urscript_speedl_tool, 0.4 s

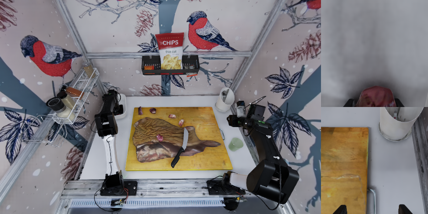R 452 680 473, 0 72 70, 100 0 0, 53. L -355 859 651, -6 98 16, 97 3 23, 38. Camera 876, -1 76 65, 100 1 0

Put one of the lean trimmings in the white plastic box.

speedl(in_tool([0.000, 0.000, 0.000, 0.00, 0.00, 0.00]), a=5) # right
rq_move(95) # right
speedl(in_tool([-0.019, -0.002, 0.005, 0.00, -0.07, 0.01]), a=5) # left
rq_move(96) # left
